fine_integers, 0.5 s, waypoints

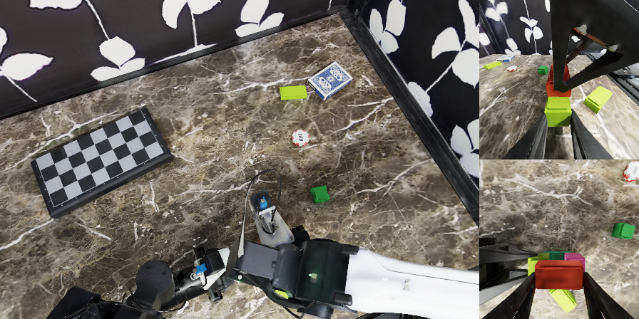R 216 -97 89, 40 -1 -91, 3 -100 2, 63. L 220 -43 43, 4 -99 -16, -100 -4 2, 31. Camera 137 -8 759, 37 -13 -92, -36 -93 -1
21595,-9656,8879,30598,465,6453,6264,22004,-4254,4289,13652,-12875,11467,3064

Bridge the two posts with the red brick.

21718,-9378,8785,30724,516,6500,5130,22004,-4254,4243,13631,-12818,11516,2206
